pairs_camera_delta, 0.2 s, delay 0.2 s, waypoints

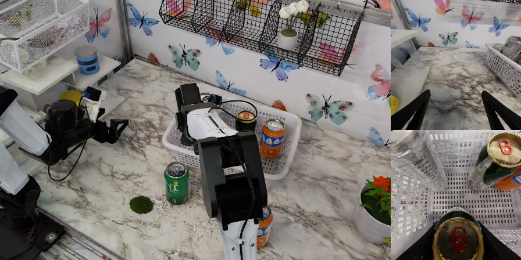R 37 36 1030, 23 25 94, 92 27 -30, 66. L -244 -38 1095, 56 -35 75, 82 36 -44, 93. Camera 823, 0 -73 -69

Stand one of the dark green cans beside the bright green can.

R: position x=-2 y=-68 z=-69 rotation rx=-0.2 ry=-0.3 rz=-0.3 grip=-14 | L: position x=+0 y=+0 z=+0
